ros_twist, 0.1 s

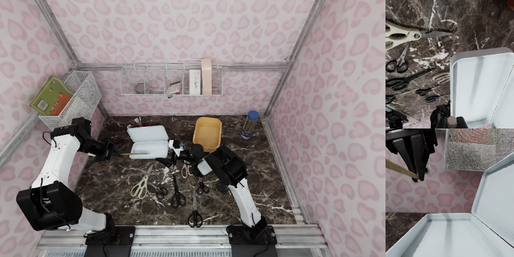R 337 107 175, 11 98 17, 99 -12 7, 86. L 292 283 219, 22 -51 -83, 96 -5 29, 6. Camera -113 -59 885, 64 1 -77, 0 -100 -1

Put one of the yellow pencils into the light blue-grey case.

right_twist: {linear: {x: 0.000, y: 0.000, z: 0.000}, angular: {x: 0.00, y: 0.00, z: 0.00}}
right_gripper: {position: 0.072}
left_twist: {linear: {x: 0.040, y: -0.007, z: -0.011}, angular: {x: 0.01, y: -0.06, z: 0.06}}
left_gripper: {position: 0.000}
